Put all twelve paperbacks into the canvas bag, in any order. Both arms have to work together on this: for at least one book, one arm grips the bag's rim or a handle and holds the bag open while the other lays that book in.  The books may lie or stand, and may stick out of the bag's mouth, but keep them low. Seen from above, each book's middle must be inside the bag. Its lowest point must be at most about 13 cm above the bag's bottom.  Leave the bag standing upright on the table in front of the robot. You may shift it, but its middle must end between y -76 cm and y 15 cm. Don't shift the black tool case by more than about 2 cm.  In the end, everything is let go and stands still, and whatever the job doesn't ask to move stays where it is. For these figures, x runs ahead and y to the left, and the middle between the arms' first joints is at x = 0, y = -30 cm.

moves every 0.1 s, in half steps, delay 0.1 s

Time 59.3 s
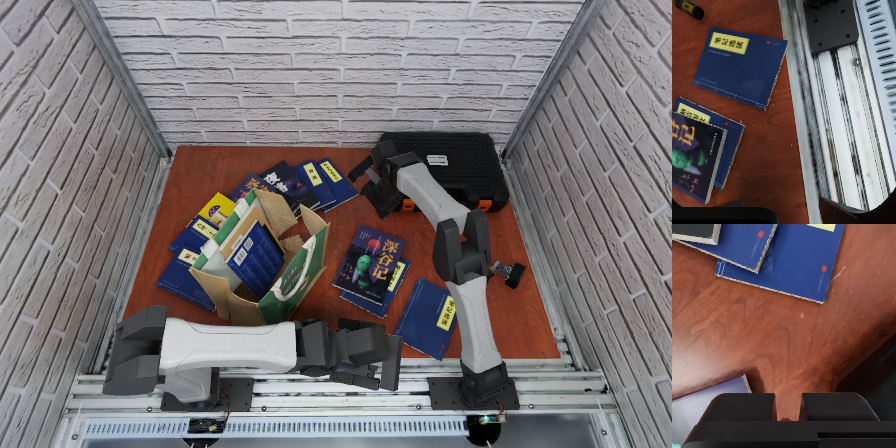C558 R534723397476595520567501574000 L512707300547585523487532406071

L501498506
L498500505
L495500504
L497502503
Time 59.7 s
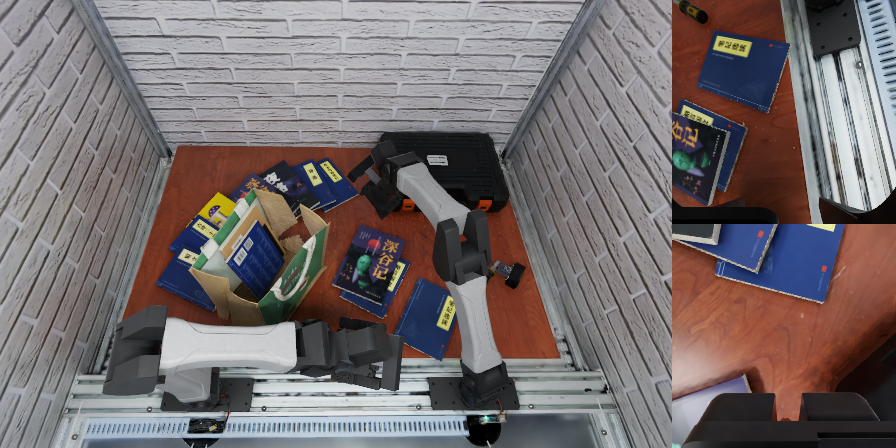C558 R534723397476595520567501574000 L513707300547585524487533407071

hold
hold
hold
hold
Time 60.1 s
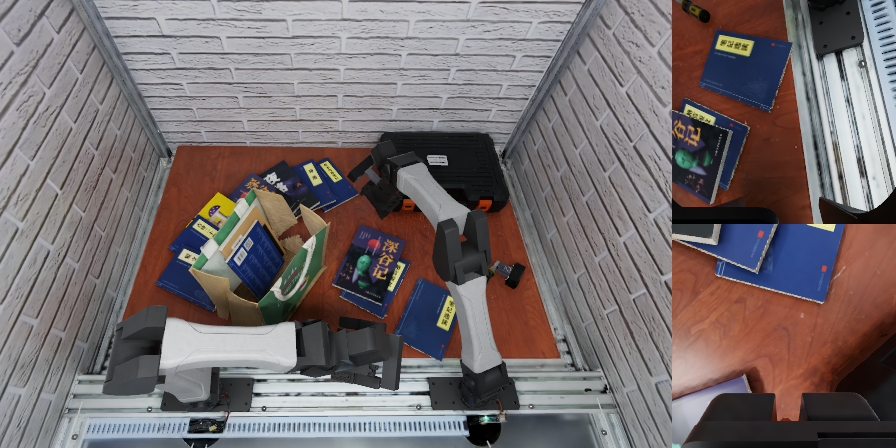C558 R534723397476595520567501574000 L513707301547585525488534407071

R501504502
R500510500
R500512500
R501516502
R500514504
R498512505
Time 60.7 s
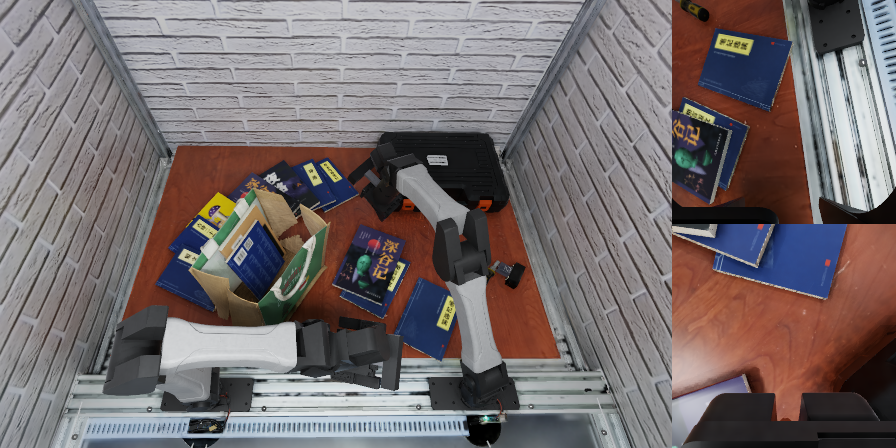C558 R535725396476595520567501574000 L513707301547585525488534407071

R500514504
R500516504
R500514504
R500516504
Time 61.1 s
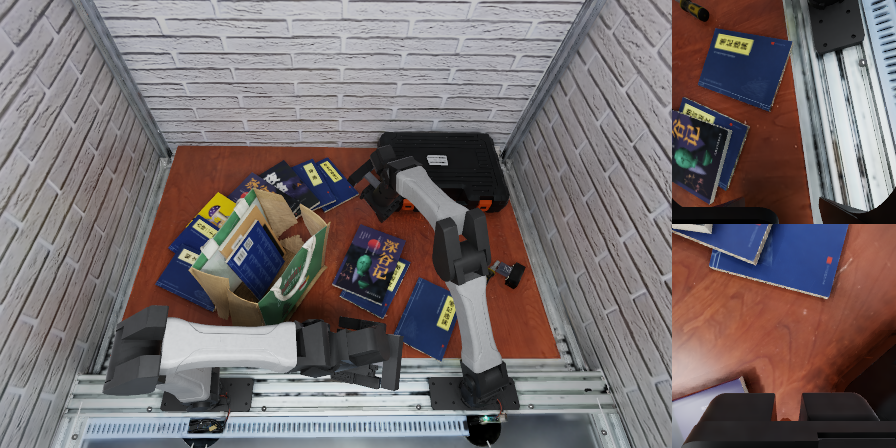C558 R535727396476595520567501574000 L513707301547585525488534407071

R500518504
R498516505
R498516505
R499518507
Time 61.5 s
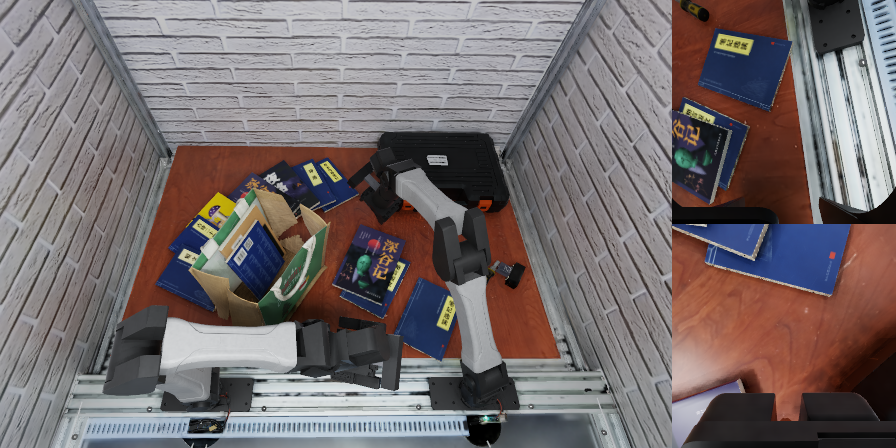C558 R535729396476595520567501574000 L513707301547585525488534407071

R500522504
R501526502
R501528502
R499528503
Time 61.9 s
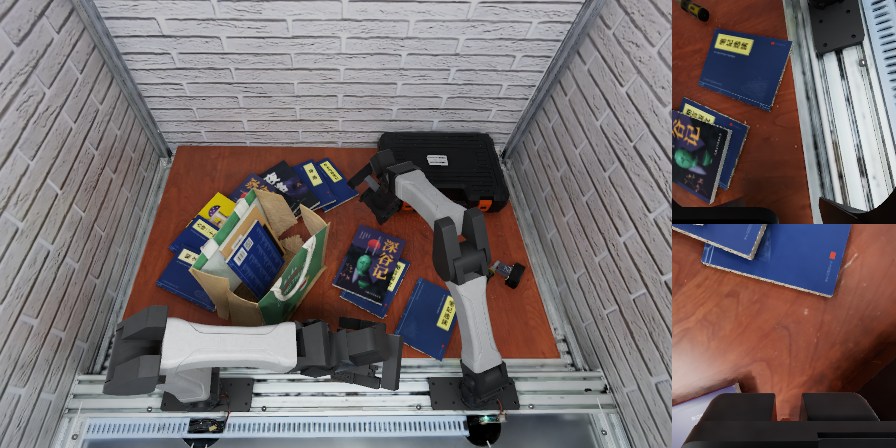C558 R535731396476595520567501574000 L513707301547585525488534407071

R500528504
R500528504
R500500500
hold
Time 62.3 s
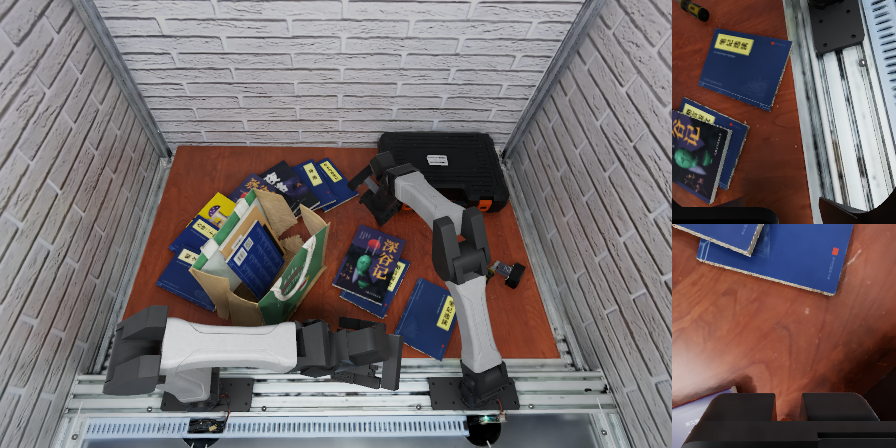C558 R534732397476595521567501574000 L513707301547585525488534407071

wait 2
R500498500
R500494500
R500494500
R500496500
R500494500
R500496500
R500494500
R499496503
R499496503
hold
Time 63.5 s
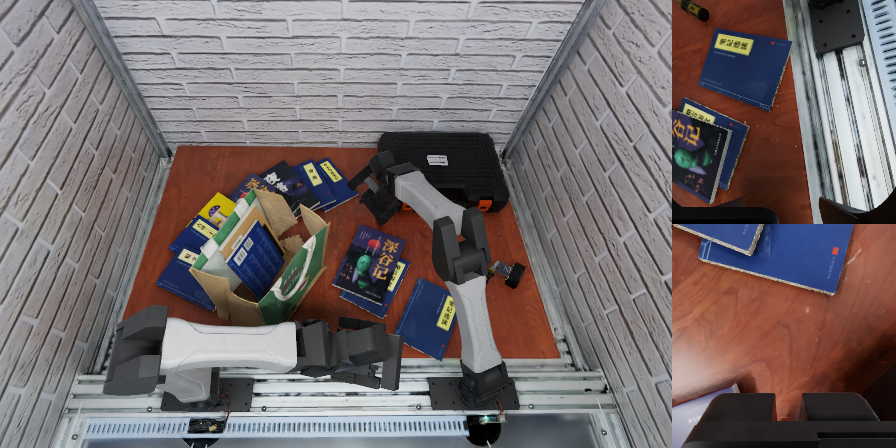C558 R534731397476595521567501574000 L513707301547585525488534407071

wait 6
R500504500
R497506499
R495506494
R491506489503498501500
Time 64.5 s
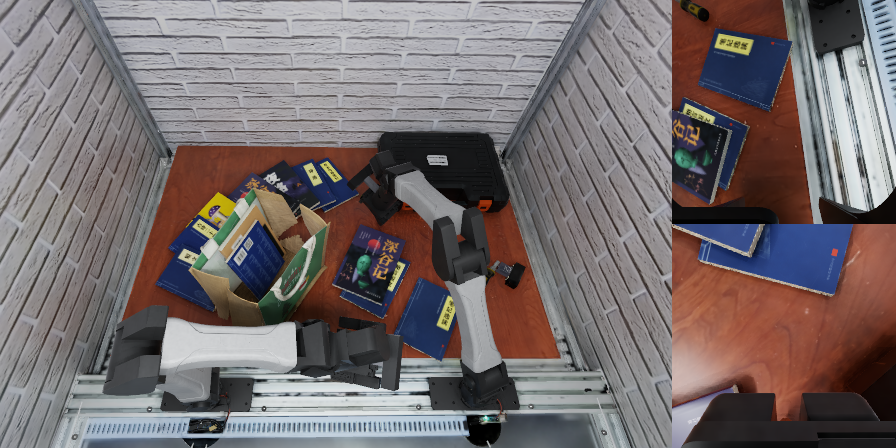C558 R534731397476595520567501575000 L513707301547585525488534407071

R487504480
R485500472
R479500459500496500500
R473498444
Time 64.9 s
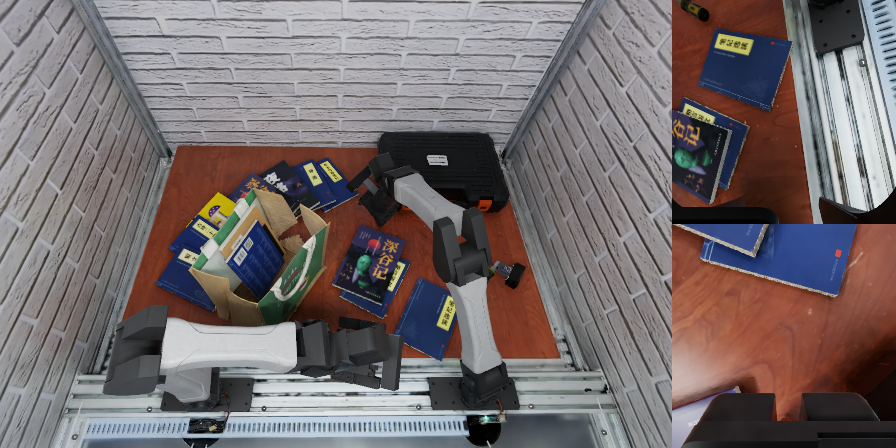C558 R534732396476594524566498575000 L513707301547585525488534407071

R465494426492494501500
R458488411490494502500
R460488404489494505500
R461486403491494504500
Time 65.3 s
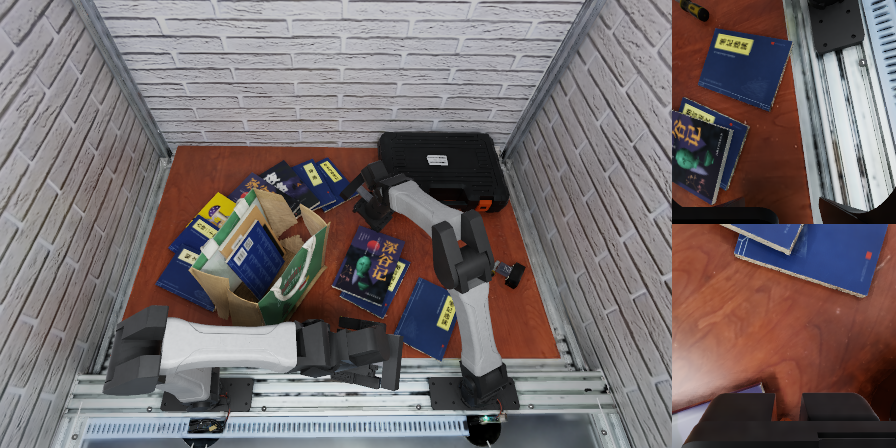C558 R529732388476594524563496578000 L513707301547585525488534407071

R464486404491496504500
R464488409494496505500
R465488413494496505500
R465486413494494505500
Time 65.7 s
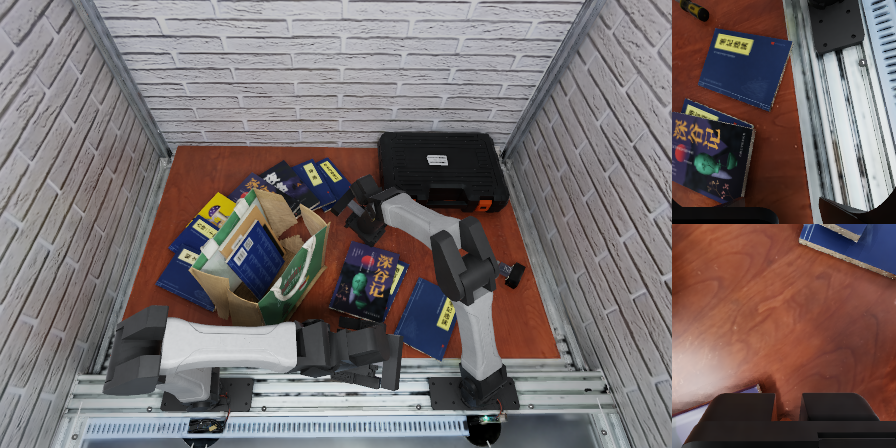C558 R524732377476595521560497580000 L513707301547585525488534407071

R466488410494494505500
R466488410494494505500
R468488409495494504500
R469488411495494502500
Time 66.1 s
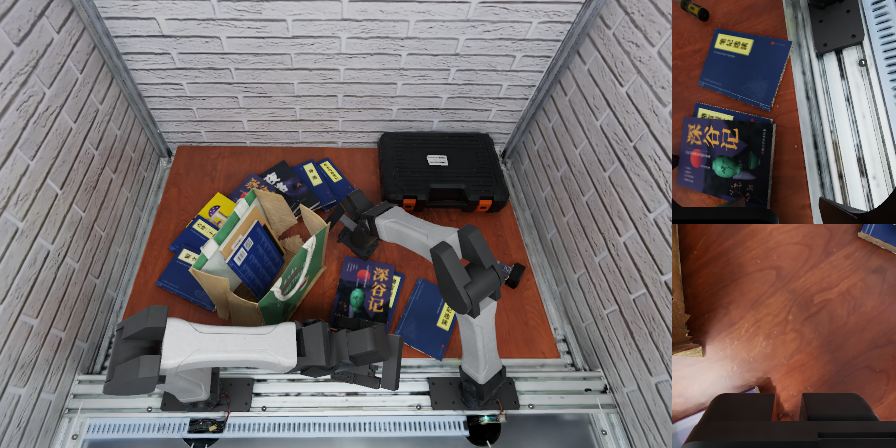C558 R518732365475595519555498583000 L512707301547585525488534407071

R472488418495494502500
R476488421493496503500
R485488432493496503500
R495488439492498501500
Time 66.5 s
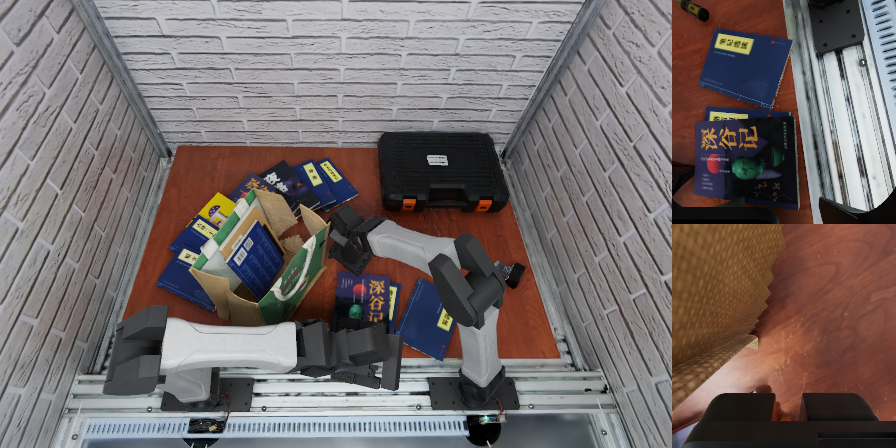C558 R513732356474595517551499586000 L513707301547585525488534407071

R507476451491498500500
R520466461488500497500
R525434472488500497500
R524404480490502498500
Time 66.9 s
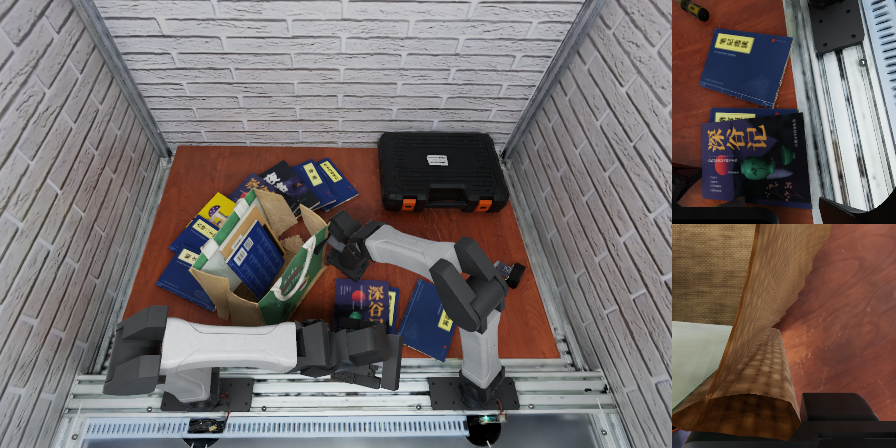C558 R514731352476596513550500587000 L512707301547585525488534407071

R511392500500502504500
R497394512507502510500
R498424514509502509500
R503454507505502506500
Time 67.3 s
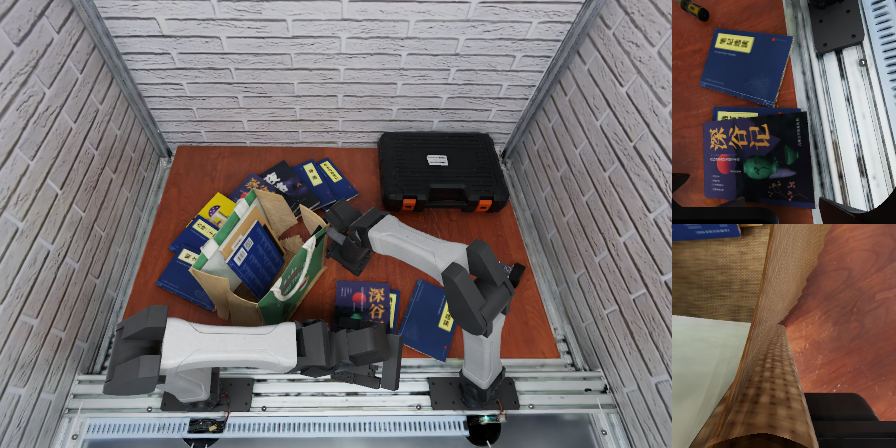C558 R512719352474596513549501587000 L513707301547585525488534407071

R512472501
R512474501
R508474503502502505500
R506474504504502505500
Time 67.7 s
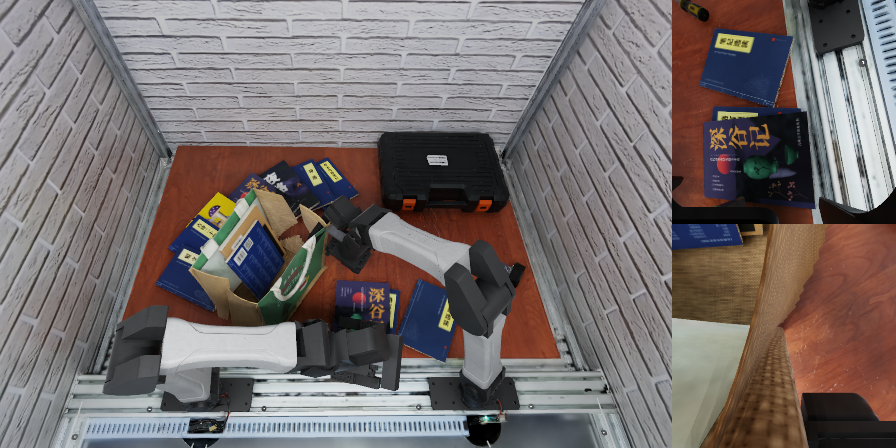C558 R513718352475596513550502587000 L513707301547585525488534407071

R504474505504502505500
R503480503504500505500
R503492501
hold
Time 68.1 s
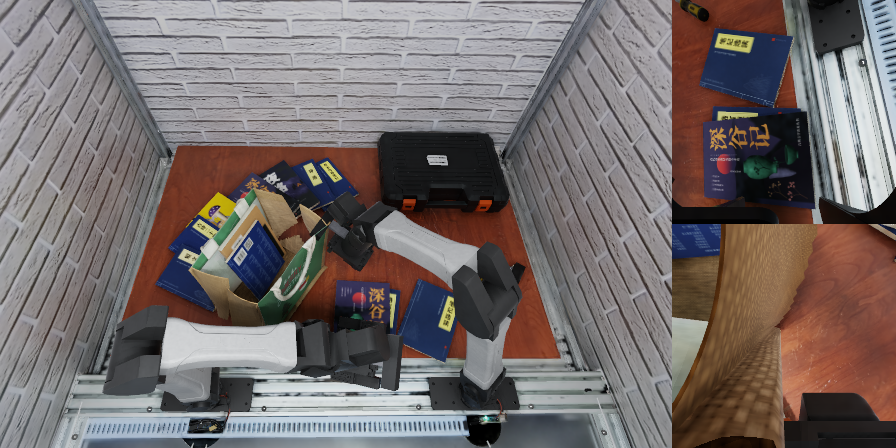C558 R514714353472595515551501586000 L513707301547585525488534407071

R501508497
R501508497
R501508497
R499508498
R500506500
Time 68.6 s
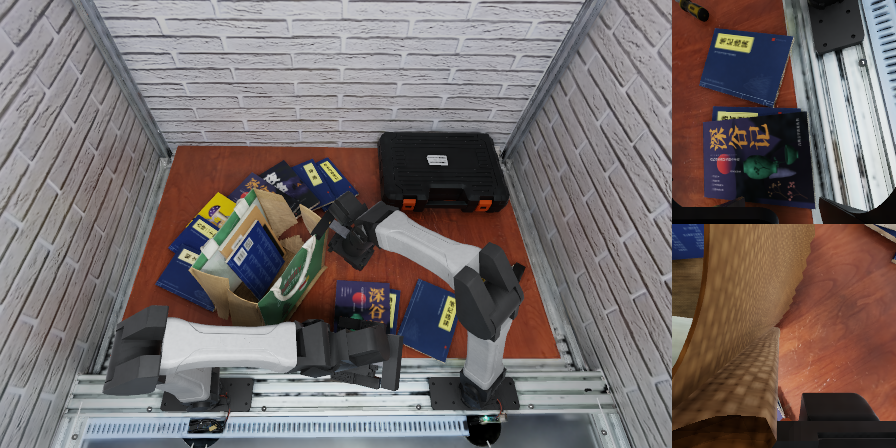C558 R514715352473595515550501586000 L513707301547585525488534407071

R498504501
R498504501
R496502502
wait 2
R509500496 L509496509509496496500
R522500490 L520494520520490491500
R557492481500506500500 L529504522532486488500
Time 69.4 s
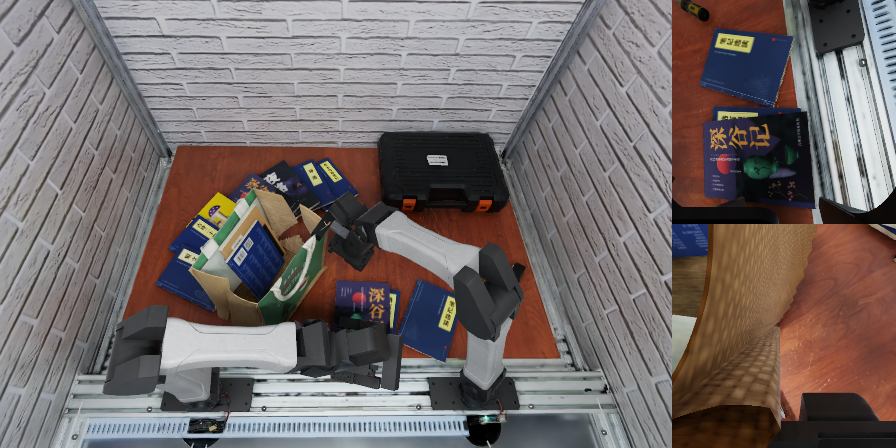C558 R516717351474596513550502587000 L513707302547584529489538408071

R588476476503514501500 L539514520540486487500
R617452503506538504500 L541524514544484487500
R630440527509556505500 L544524515546482486500
R639434552511572504500 L541522514544484485500
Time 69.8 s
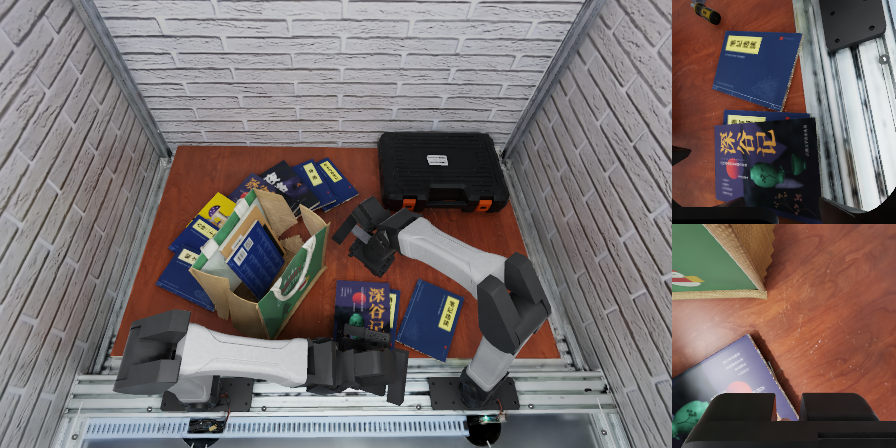C558 R534711352474594521565501576000 L517714301546577545490554417071

R649440554506582504500 L540520511542486486500
R653442552503586501500 L529518507532490488500
R651440553503588503500 L521516502521494493500
R642430557508586503500 L513504505512494492500
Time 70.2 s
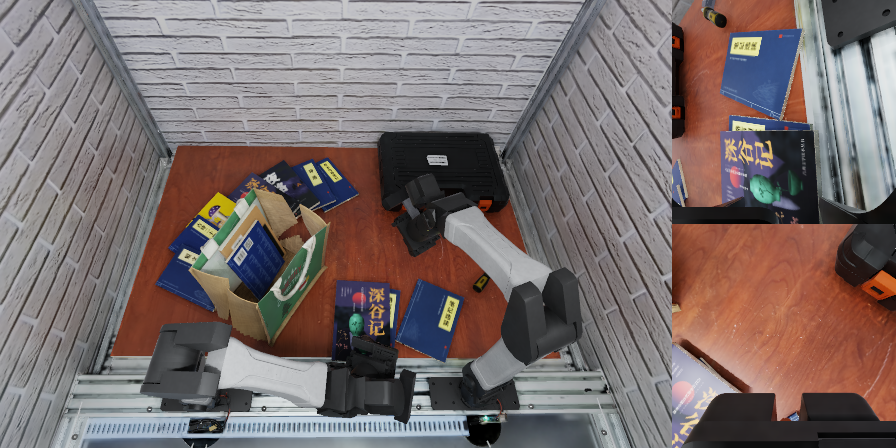C558 R558704362484593532591502541000 L520720301545570555491565425071

R632424561511582504500 L512494508509494490500
R601436549510562502500 L511490506507494490500
R574452537507544501500 L511490504505496491500
R538482516500526500500 L508492503504496494500
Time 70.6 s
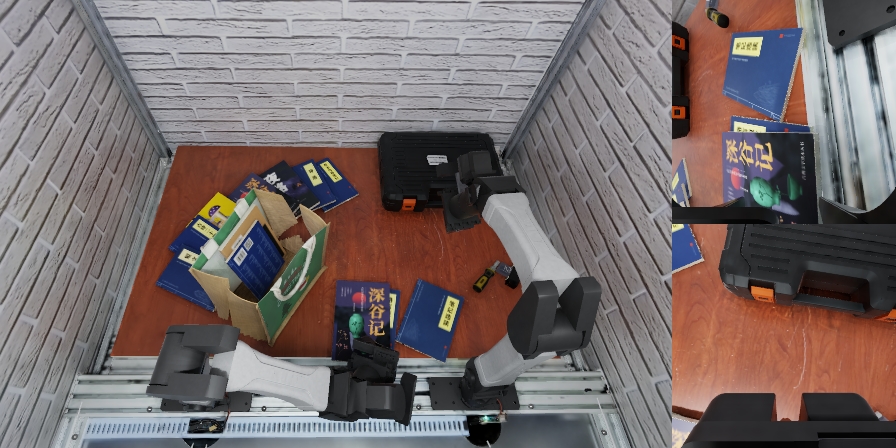C558 R574693371493589544599502512000 L520720301545569557492566426071

R513500501494514501500 L508494503503496492500
R505504496493510499500 L508494503504496494500
R505502496495508498500 L507496501
R504500498495508498500
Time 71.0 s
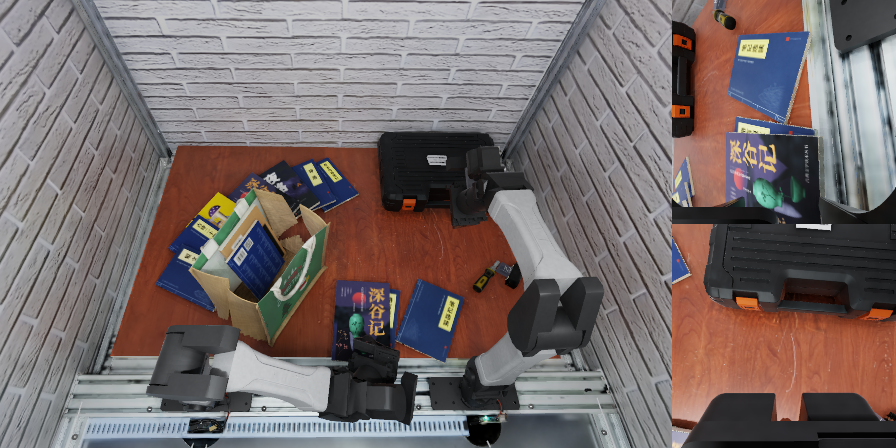C558 R575694371494590544600502509000 L521719302546567559495568427071

R505500498495506498500
R504500498497506499500
hold
hold
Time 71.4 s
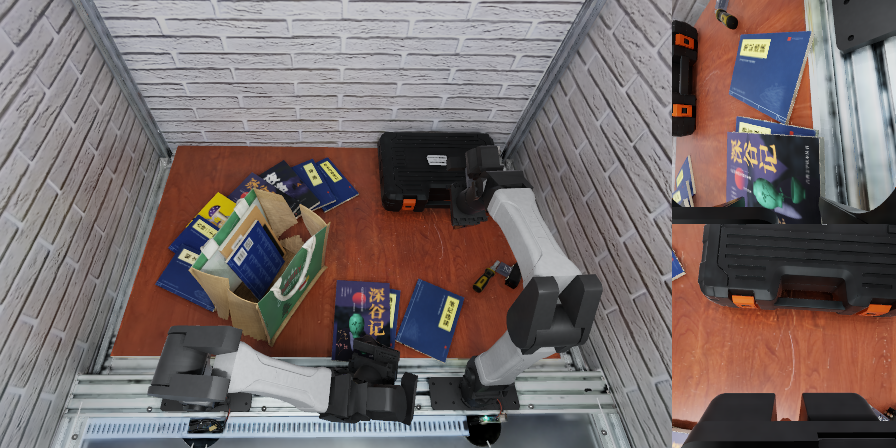C558 R576694371496591542600502506000 L521719302546566559495568427071

hold
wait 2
L505510498492502497500
L511524495484502494500
L509536496484502494500
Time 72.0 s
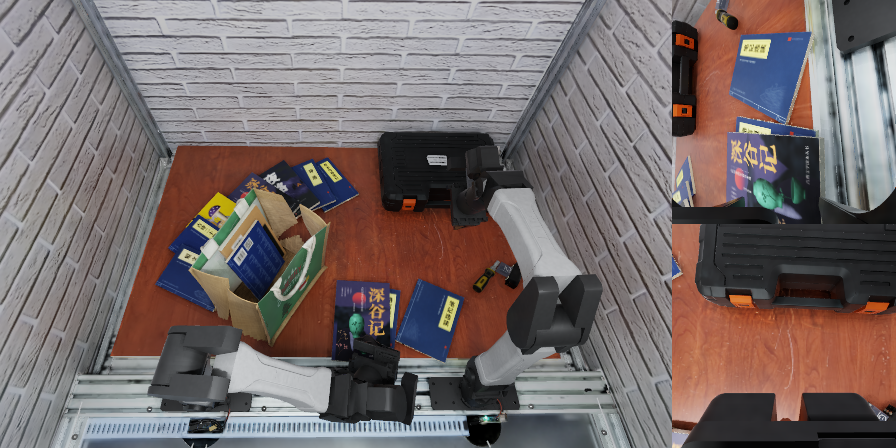C558 R576694371496591542600502505000 L523719301548566557497567426071

L505546496488502499500
L495550502495502502500
L492546506499500503500
L491530510507500501500
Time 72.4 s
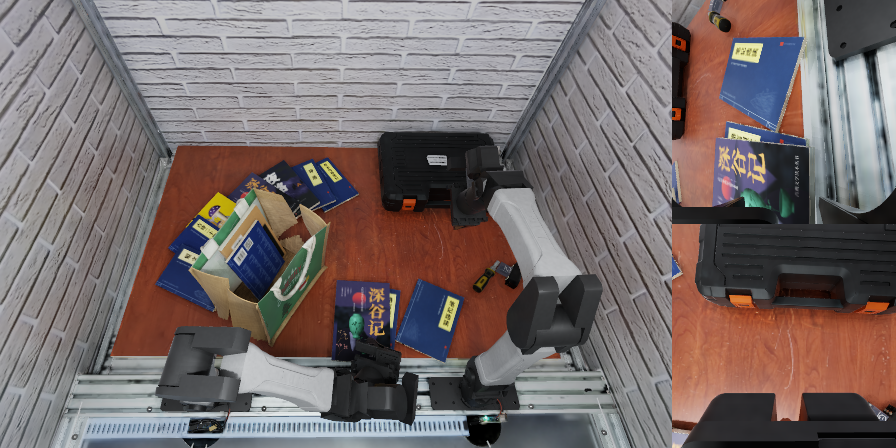C558 R576694371496591542600502505000 L523725301548567556497566425071

L495514513517500499500
L494508516520500500500
L492508517521502502500
L491512515515502504500
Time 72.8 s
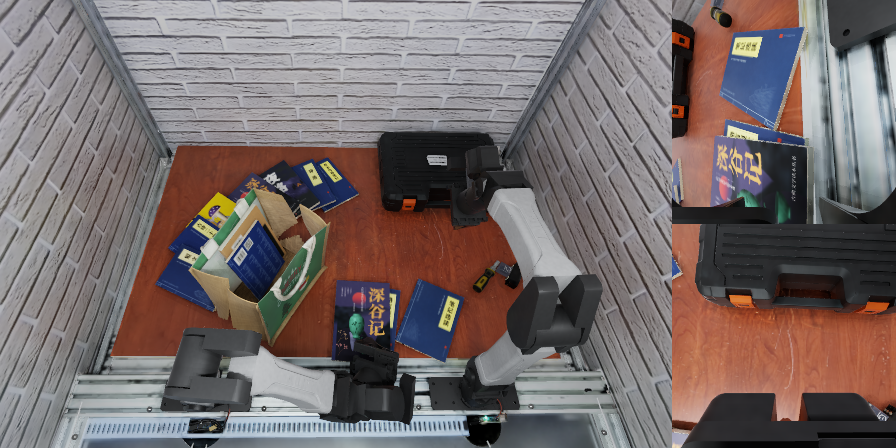C558 R576694371496591542600502505000 L523727303548563561499570429071

L492514517509504505500
L489512516505502506500
L487510515503502507500
L484506509501500508492
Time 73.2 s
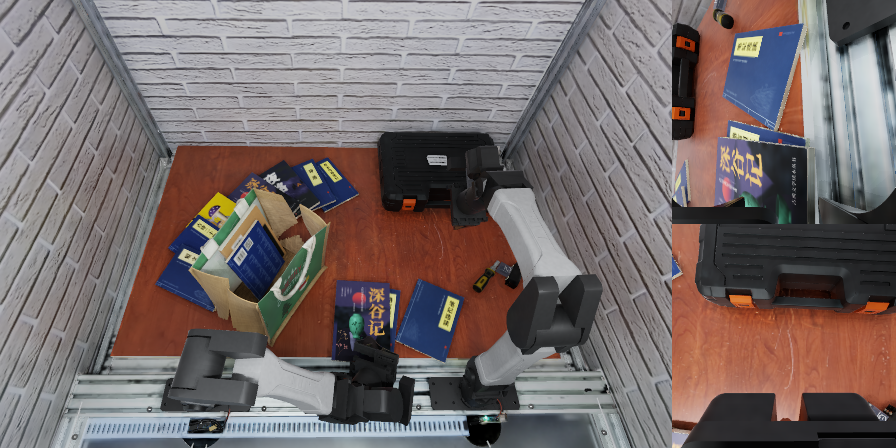C558 R576694371496591542600502505000 L523727304549561562497572431071

L484502507501500508492
L485498505501500506487
L488494503502500505493
L488494503502500504460
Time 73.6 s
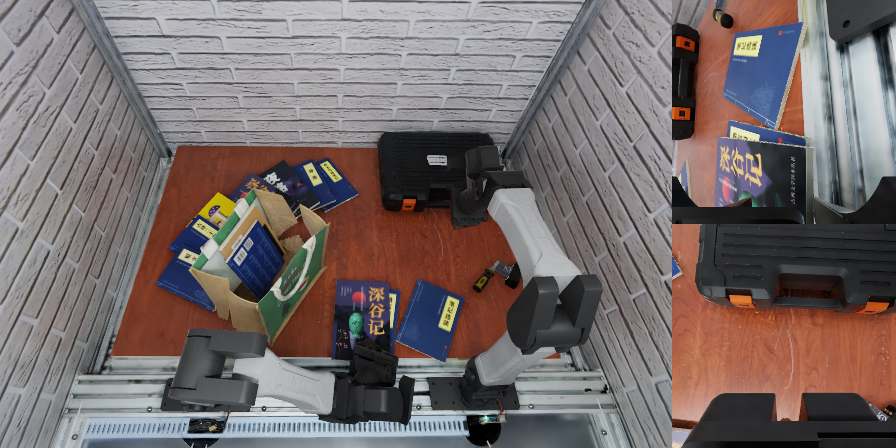C558 R576694371496591542600502505000 L523728304548562562497572431044

L490492502502500504460
L491492504502500504460
L491492504502500504480
L491494504502500504483
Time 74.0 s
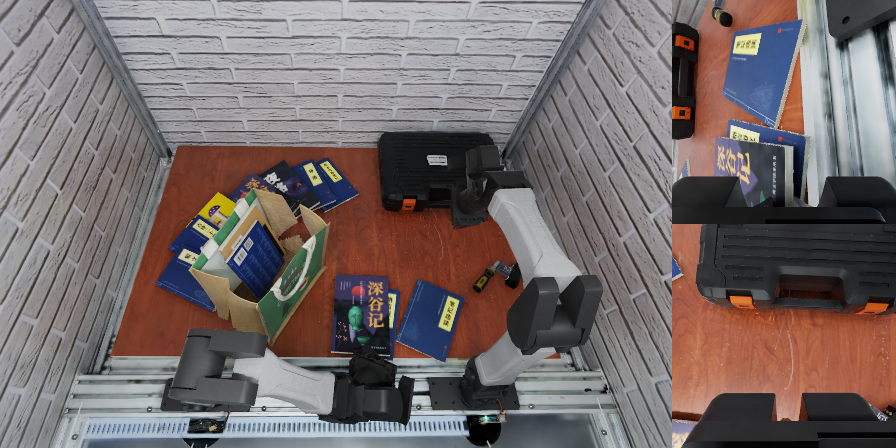C558 R576694371496590542600502505000 L522727304548562562496572431017

L491494504501500502484
L493494503501500502484
L488478508508500503490
L485466511513498505490
L485442515522498505490
L488428518528496505490
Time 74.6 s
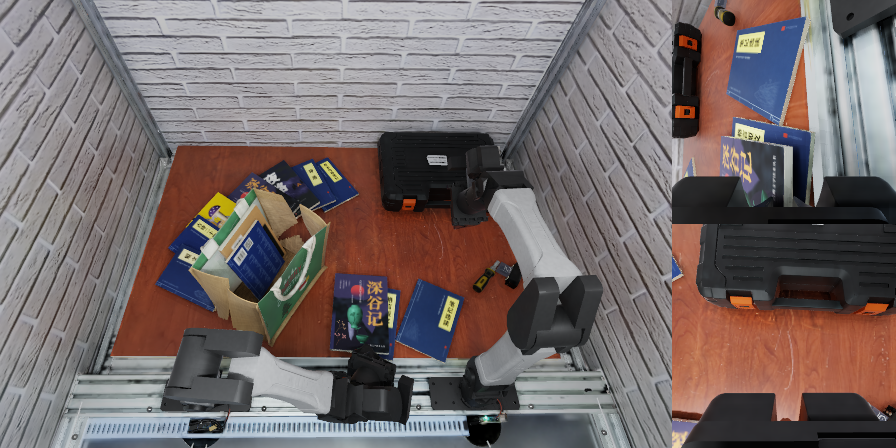C558 R576694371496590543600502505000 L520723305546560566495576435015

L496412515531498501486
L504402514531498497487
L511402510525500493488
L516406506521500488489
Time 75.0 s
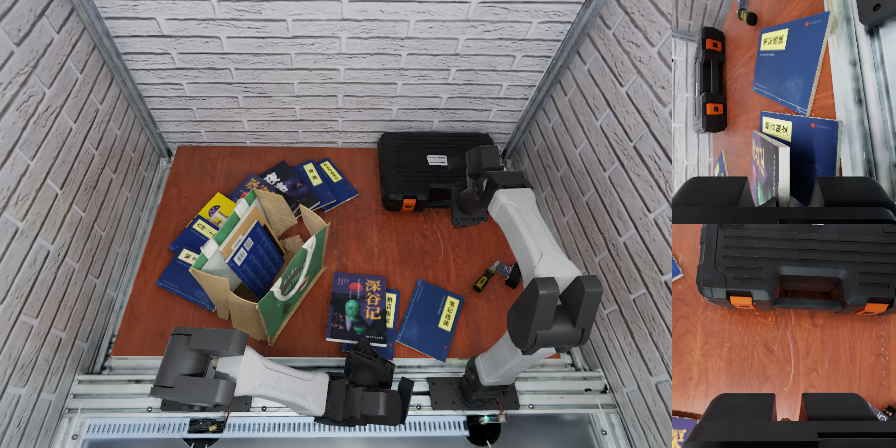C558 R576694371496590543600502505000 L519712307545551573494583445010

L516430502513502490490
L514452498509502491491
L513470499506502495491
L513476499506500495491
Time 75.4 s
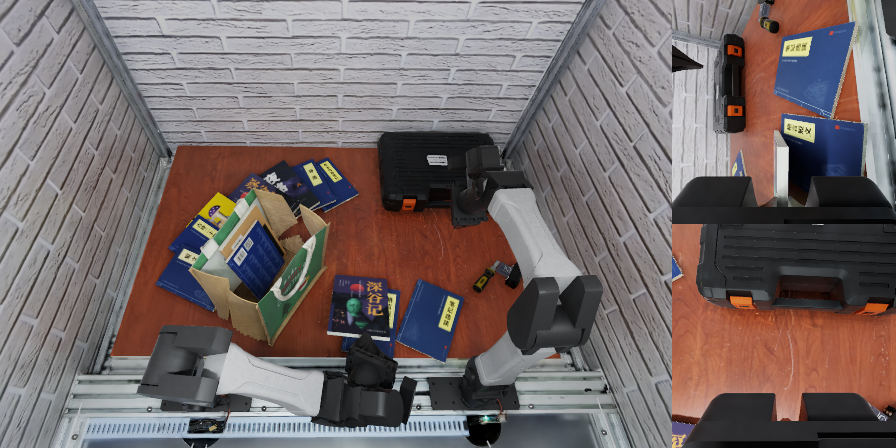C558 R576694371496590543600502505000 L520708307546549574495585447009

L513476499506500493492
L513476499504500494492
L513480499504500494492
L510484498502500495492
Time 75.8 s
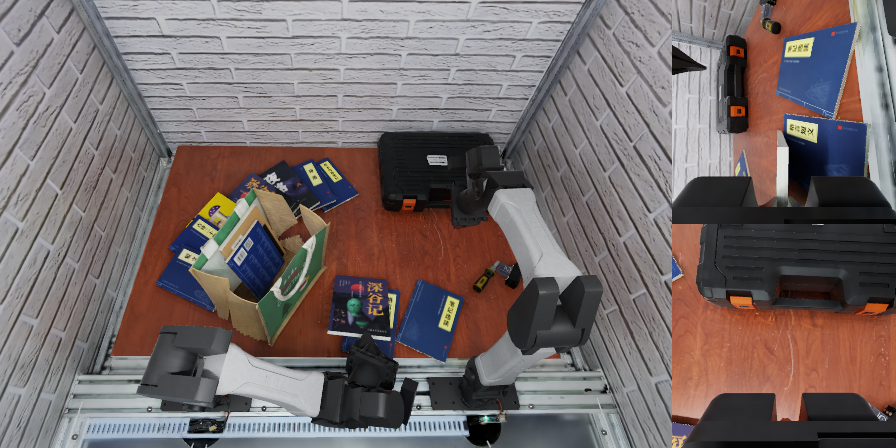C558 R576694371496590543600502505000 L521706307547547575496586449009

L506490499
L504496498
L504496500
L503496501
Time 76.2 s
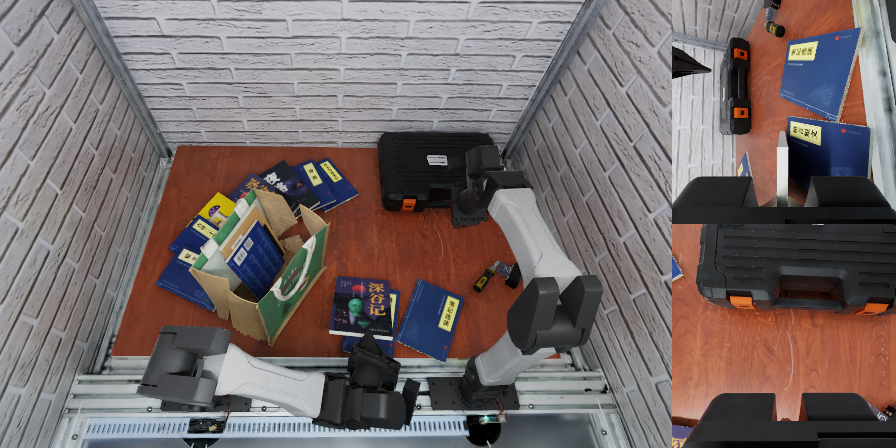C558 R576694371496590543600502505000 L521705307547546575496586449009

L503496501
hold
hold
hold
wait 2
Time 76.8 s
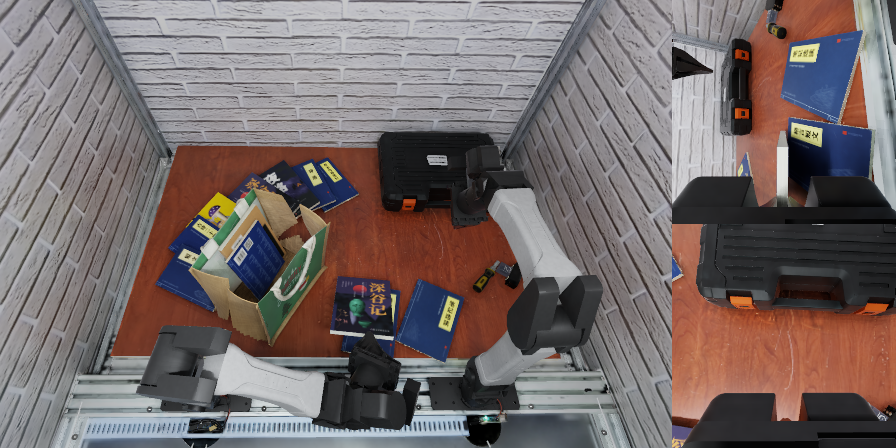C558 R576694371496590543600502505000 L521705307548546575497586449009

hold
hold
L484488503495496498492
L468476506491490495492
L448430510483482481492
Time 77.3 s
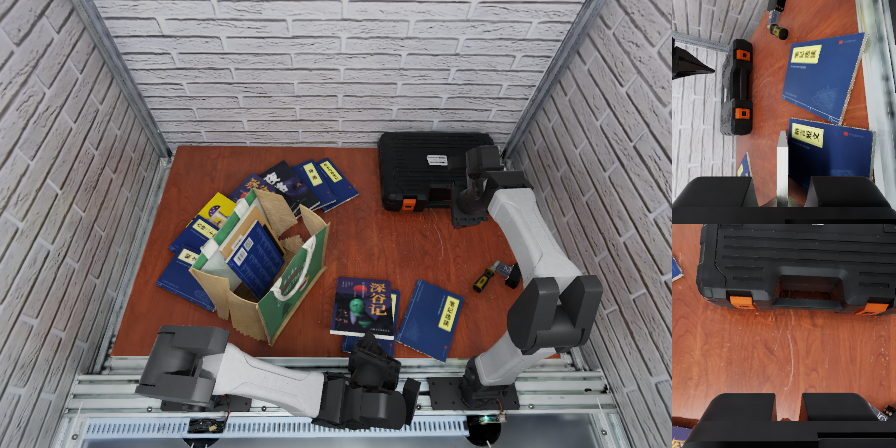C558 R576694371496590543600502505000 L521703307548546575500586448009

L437396515478478470492
L430364520473472459492
L427352524471468454492
L428358521469468455492
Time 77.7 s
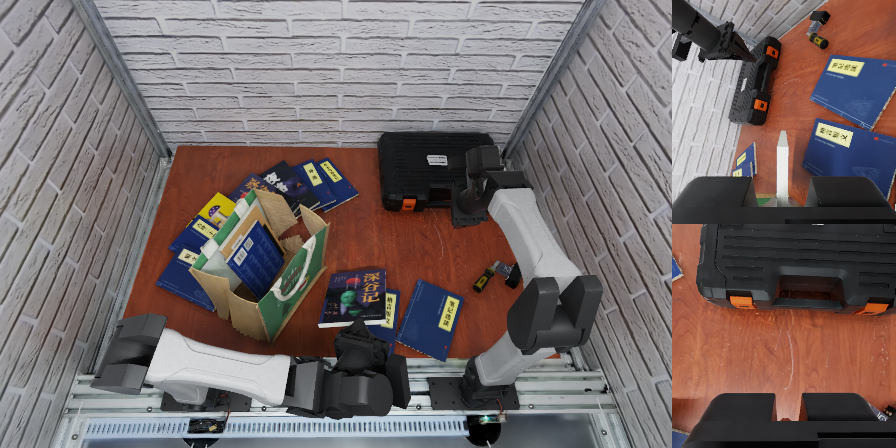C558 R576694371496590543600502505000 L512674310551540576533572440009

L427370517467470460492
L427378517466472463492
L429382517466472463492
L434386514466474463492
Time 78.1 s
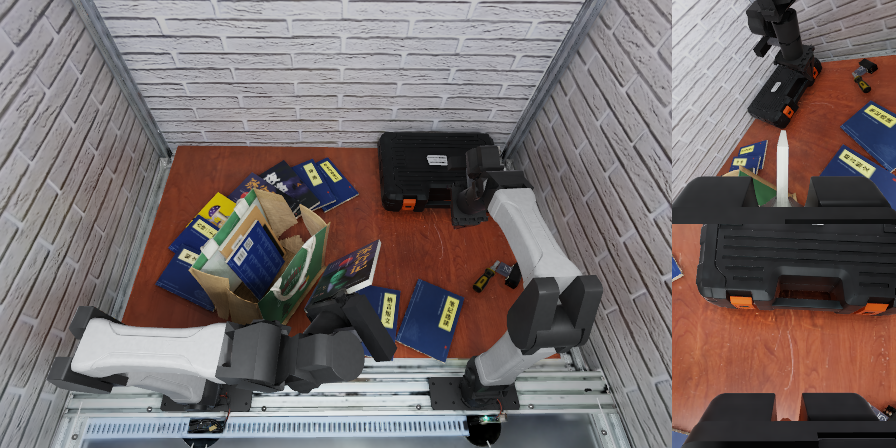C558 R576694371496590542600502505000 L502646314551535579562548438009

L439390512468476462492
L449404509470480467492
L461420506470482472492
L480446504471490480492
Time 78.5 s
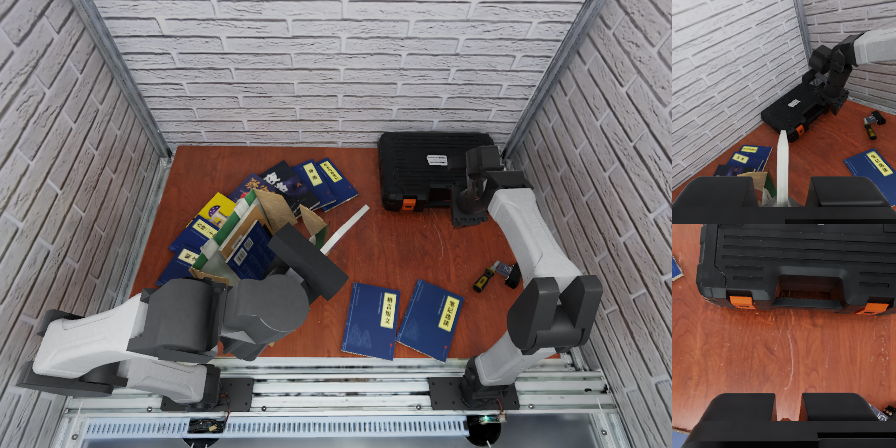C558 R576694371496590542600502505000 L491620318550529581580521443009

L492464501471496484492
L476488506473504488492
L459500512473510488492
L441516520474512492492
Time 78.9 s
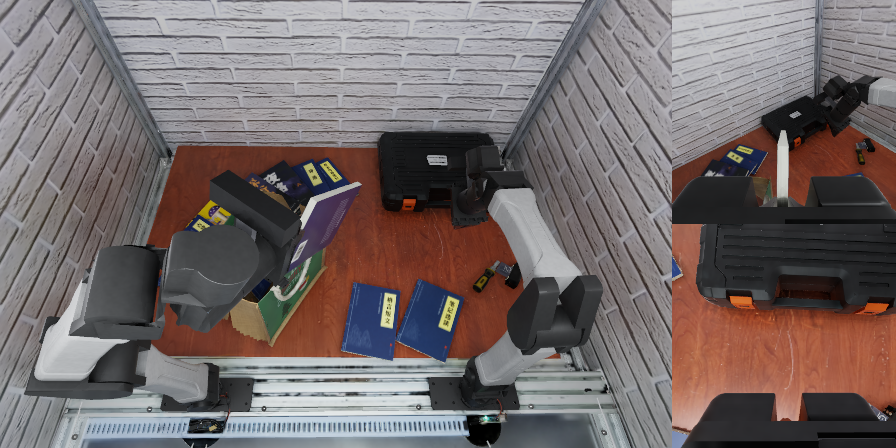C558 R576694371496590542600502505000 L485613321550531581584507445009

L433516517478514490492
L443516510483518492492
L460522509485522496492
L483526510484524498492
